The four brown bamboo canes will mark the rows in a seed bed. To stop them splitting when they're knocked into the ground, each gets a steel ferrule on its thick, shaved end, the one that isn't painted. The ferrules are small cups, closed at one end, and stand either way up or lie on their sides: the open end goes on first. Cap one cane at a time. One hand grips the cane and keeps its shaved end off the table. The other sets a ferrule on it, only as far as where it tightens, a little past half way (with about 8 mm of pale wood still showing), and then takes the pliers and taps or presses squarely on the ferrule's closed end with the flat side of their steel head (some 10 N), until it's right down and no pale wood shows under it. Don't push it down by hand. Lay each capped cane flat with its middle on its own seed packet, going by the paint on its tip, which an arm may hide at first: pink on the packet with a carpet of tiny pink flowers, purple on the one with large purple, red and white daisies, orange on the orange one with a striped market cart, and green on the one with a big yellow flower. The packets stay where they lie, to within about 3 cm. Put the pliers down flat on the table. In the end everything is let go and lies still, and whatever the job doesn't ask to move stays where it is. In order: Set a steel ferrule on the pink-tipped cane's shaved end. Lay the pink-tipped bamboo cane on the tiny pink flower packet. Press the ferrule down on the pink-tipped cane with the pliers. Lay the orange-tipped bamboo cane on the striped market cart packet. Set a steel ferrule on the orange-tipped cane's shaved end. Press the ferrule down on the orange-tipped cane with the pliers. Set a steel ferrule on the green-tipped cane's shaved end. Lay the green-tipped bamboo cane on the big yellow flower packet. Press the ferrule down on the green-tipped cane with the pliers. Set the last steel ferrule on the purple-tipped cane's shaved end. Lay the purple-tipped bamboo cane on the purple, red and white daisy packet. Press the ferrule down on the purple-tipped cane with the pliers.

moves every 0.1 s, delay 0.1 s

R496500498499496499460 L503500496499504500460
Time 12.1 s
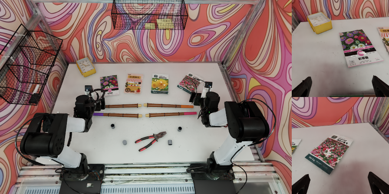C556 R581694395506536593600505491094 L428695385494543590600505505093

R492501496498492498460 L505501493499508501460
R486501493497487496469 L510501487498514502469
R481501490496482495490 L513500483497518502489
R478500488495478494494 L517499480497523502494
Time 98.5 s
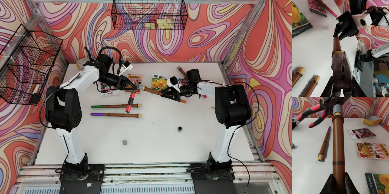C556 R519683380404529502502502600019 L490666376589545493534424445025

L505513498497499502490
L505513499497499502490
R499499498500499501490 L506513498498499502490
R497498497500498502490 L507513498
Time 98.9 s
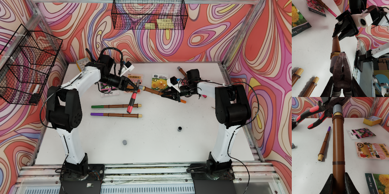C556 R519683380404529502502502600019 L491666375589545492534423445025

R497498497 L505512498498500502490
R497498497 L504511499498499502490
R497498497 L503511499498500502490
R497497497 L503510499
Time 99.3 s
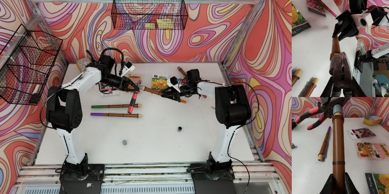C556 R519683380404529502502502600019 L492667375589545492534423445025

R497497497 L503511498
R497498497 L503511498498500502490
R497498498 L503510499
R497497498 L503510498
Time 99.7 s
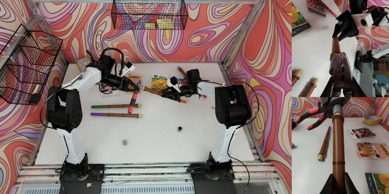C556 R519683380404529501502502600019 L492667375589545492534423446025

R497496498 L503509498
R497495498 L503507498
R497494498501498502490 L502506498
R497494498501498502490 L502505498
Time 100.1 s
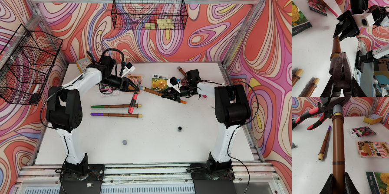C556 R520684379405530501502503600019 L492668375589545493535423446025

R497494499502498502490 L502505498
R497493499502498502490 L502504499
R497493499502498502490 L501504499
R498494501502499502490 L499503500499499500490
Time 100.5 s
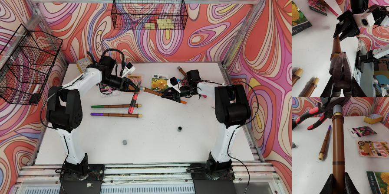C556 R520684379405530501502504600019 L492668375589546492535423446025

R500495502502500501490 L497503501500497500490
R497493500502499502490 L501503500
R494490497502497504490 L504502498500499500490
R492488495502496505490 L507501497499501500490
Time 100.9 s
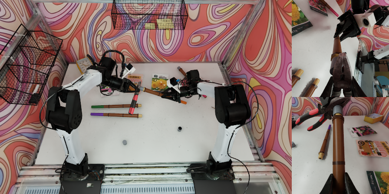C556 R520685379405531501502503600019 L493670375589545494535423446025

R490487494501495506490 L507501496
R490487494501495506490 L506501496499502500490
R488484493502494507490 L508502496
R486482492503493508490 L509504495498503500490
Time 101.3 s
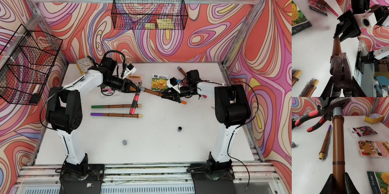C556 R520685379405531501502504600019 L494670374589545493535423446025

R485479491503493509490 L511505494498504500490
R484478491504492509490 L512505493498504500490
R484478491504492509490 L512505494498504500490
R485478491504492509490 L511505494498504500490
R485478491504493509490 L511505494498504500490
R484478491504493509490 L511505494498504500490
R484478491504492509490 L511505494498504500490
R485478491504492509490 L512505494498504500490
R485478491504492509490 L511505493498504500490
R484478491504492509490 L512505493498504500490
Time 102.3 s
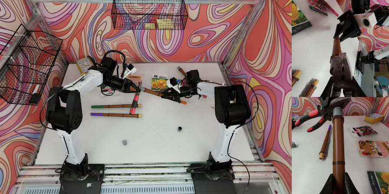C556 R520685379405531501502504600019 L494670374589546493536423446025

R484478492504493509490 L511505494498504499490
R484478492504493509490 L511505494498504499490
R490485496503495506490 L505501497499502500490
R496491500502498504490 L498498501500500500490
R499492502502499503490 L493497502500499500490
R501494504503500502490 L488495503
R499494505503501501490 L479491503500498500490
R498494506502502501490 L470486504
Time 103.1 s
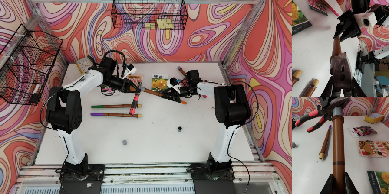C556 R519685379405531501502503600019 L493670374589546493535424445025

R496495509501504500490 L465487497497494505490
R497498511499507498490 L463488492496491509490
R495503517497512495490 L473494485496488514490
R492506521496516493490 L481500479495486517490
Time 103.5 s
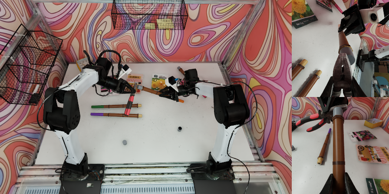C556 R515682380404527501501502600019 L486670372585552496544425451025

R488509529494522490490 L487509478493483519490
R485508538494528488490 L491514481493481520490
R484507545494532488490 L492517486494479521490
R485508549494534488490 L491516490495478521490
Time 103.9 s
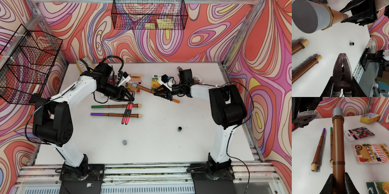C556 R507685385407534510514507599019 L485675360573568499563431464025

R487508552495536488490 L490515492495477522490
R488508556495537488490 L490515492495477522490
R489511557495538488490 L489515492495477522490
R492515557494539488490 L488516491496476522490
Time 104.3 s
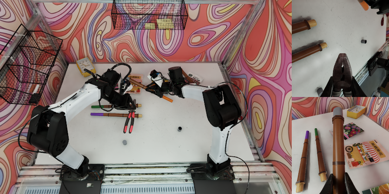C556 R496685394414544528535510593019 L487682353557582502581445480025

R494516556494539487490 L486516490496476522490
R496516555493539487490 L486516489496476523490
R498517553493539487490 L485516489495475523490
R500518550493539487490 L484516488495475523490
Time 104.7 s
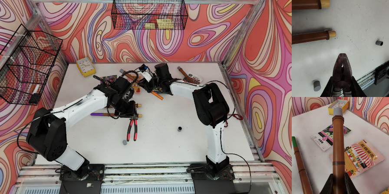C556 R486686406428552545557510581019 L488687345538592504592462496025

R504519546493537487490 L483519487494475524490
R507520543493536488490 L483521486494475525490
R511522540494533488490 L483527486493476526490
R512524538495532489490 L483527487494477526490
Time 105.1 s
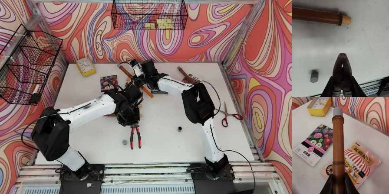C556 R478689416443561555574509566019 L488694337518598501597482514025

R513530535496529489490 L484530494496480521490
R515534532496527489490 L485530500499484516490
R519530525498522491490 L486522506501488511490
R522529521499519492490 L486520508502491508490
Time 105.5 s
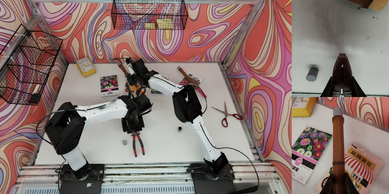C556 R473696422455567559584508554019 L487704332504600497596497527025

R523526519501516493490 L487518509502494506490
R520521522503515494490 L488517510502496505490
R518518521504514495490 L488516509502497506490
R518515520504513496490 L489513510502497505490
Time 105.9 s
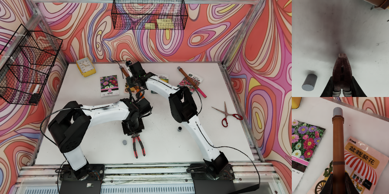C556 R474704423460570559586507550019 L487708332503600497596498529025

R518512518504512496490 L488510509502497505490
R518510518505511496490 L488509508501497505490
R517509519505511496490 L487509508501497506490
R517509519506511496490 L487509508501497506490
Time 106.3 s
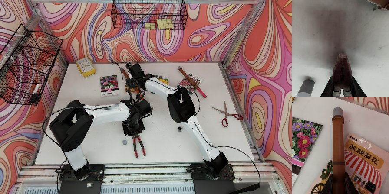C556 R474707423461571559587507550019 L488710333504600498596497529025

R517509520506511497490 L486509507501497506490
R518507518506511497490 L486507507501497506490
R517504519506511497490 L486506507501497506490
R518503518506511497490 L486504507501498506490
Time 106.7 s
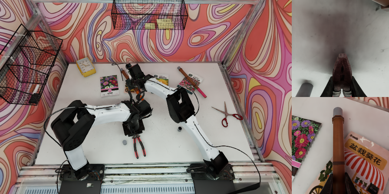C556 R474709424461571559587507550019 L488712333504600498595497530025

R518503518506511497490 L486504507501498506490
R518502518506511497490 L486504506500498506490
R518502518506511497490 L485504506500498506490
R518503516505510497490 L487503505500498506490
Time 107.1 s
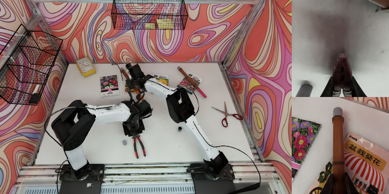C556 R474709425462570561588506548019 L487713334502600498595498530025

R515502513504508497490 L489501503500499505490
R512500509503506497490 L493500502500499503490
R510500506502504497490 L497499501
R507500504501503498490 L498499500
